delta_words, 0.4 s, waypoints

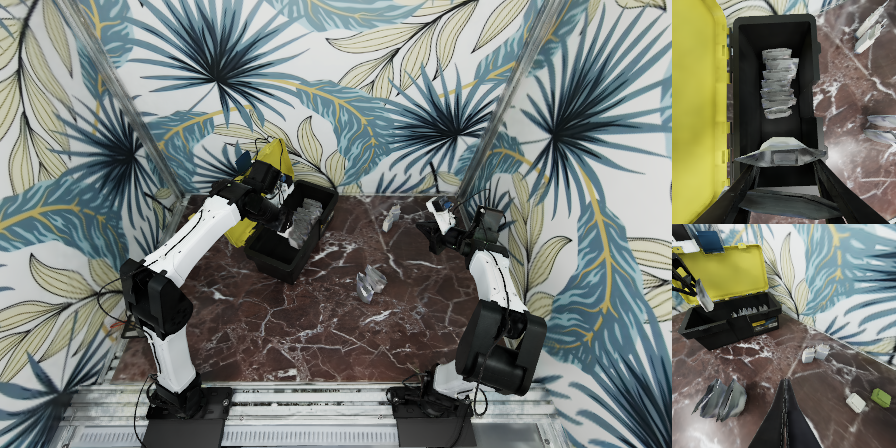R 240 659 520, -62 38 68, 74 0 67, 0. L -156 667 544, 20 88 43, 90 1 -44, 57. Camera 894, 0 78 62, 100 0 0

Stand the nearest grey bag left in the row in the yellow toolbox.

R right 0 tipaway 0 L left 3 down 103 away 19 tipnear 1 ccw 1 close 17
